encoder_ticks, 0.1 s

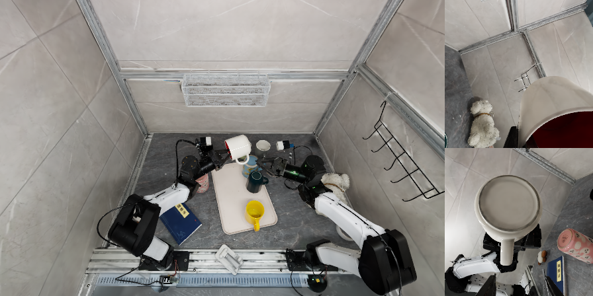R joints 16 69 39 32 -53 64, 295 -86 307, 36 93 3, 44 -14 -89, 42. L joints -25 87 43 54 34 -76, 353 33 298, 50 -85 15, -35 -4 94, 6. Camera -116 68 891, 64 0 -77, 0 -100 0
2227,2834,2494,2414,1442,2778,42,1759,3041,2540,2664,2433,1179,6

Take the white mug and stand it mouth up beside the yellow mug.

2205,2807,2548,2192,1445,2565,42,1755,2947,2606,2400,2428,1256,0
